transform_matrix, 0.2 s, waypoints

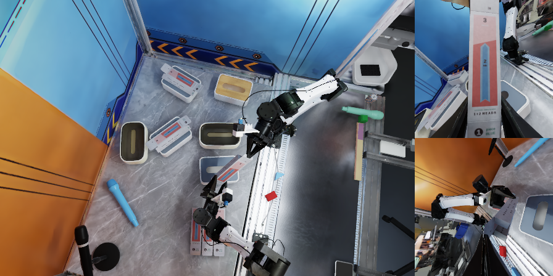R 142 -70 303, 27 90 -34, 45 -43 -79, 2. L 231 31 171, -13 -99 -9, -87 15 -48, 48. Camera 250 190 1299, 6 -28 -96, -98 -20 0
right matrix: 0.852 0.449 0.269 0.142 -0.061 -0.426 0.903 -0.070 0.520 -0.785 -0.336 0.303; gripper: 0.002
left matrix: -0.484 -0.866 -0.126 0.231 -0.016 0.153 -0.988 0.031 0.875 -0.476 -0.088 0.171; gripper: 0.048

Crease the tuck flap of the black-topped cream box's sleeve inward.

right matrix: 0.858 0.493 0.147 0.134 -0.031 -0.236 0.971 -0.060 0.513 -0.838 -0.187 0.309; gripper: 0.000
left gripper: 0.036
